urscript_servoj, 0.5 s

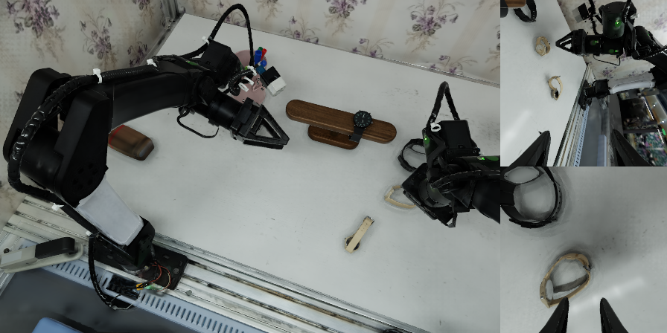R joints 21 88 53 -40 11 49, 298 -216 63, 34 -8 -94, -46 -88 -9, 31. L joints -12 90 57 -39 76 4, 256 86 185, -11 -96 -24, -40 -18 90, 60. Camera -100 14 714, 47 17 -87, 33 -94 -1
servoj([0.3611, 1.5350, 0.9318, -0.6966, 0.1995, 0.8591]) # right
rq_move(172) # right
servoj([-0.2073, 1.5716, 0.9990, -0.6850, 1.3217, 0.0626]) # left
rq_move(94) # left

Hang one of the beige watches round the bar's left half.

servoj([0.3288, 1.6107, 0.8755, -0.5694, 0.1870, 0.8307]) # right
rq_move(175) # right
servoj([-0.2073, 1.5719, 1.0024, -0.6850, 1.3213, 0.0626]) # left
